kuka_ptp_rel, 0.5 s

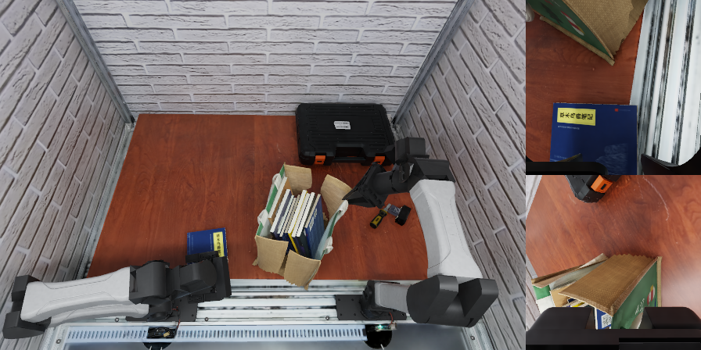R joints -5 76 77 -71 -29 35, 244 -221 232, 34 45 -83, -47 -68 -56, 11. L joints -79 36 29 -54 -16 11, 79 183 84, 36 -40 -84, -93 -15 -32, 72. Camera -118 25 928, 54 -1 -84, -1 -100 1

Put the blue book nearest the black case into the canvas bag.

R: GRIP(0.0)
L: PTP_REL {A1 0.61, A2 -1.07, A3 -3.31, A4 1.12, A5 0.59, A6 0.52}
L: GRIP(71.0)
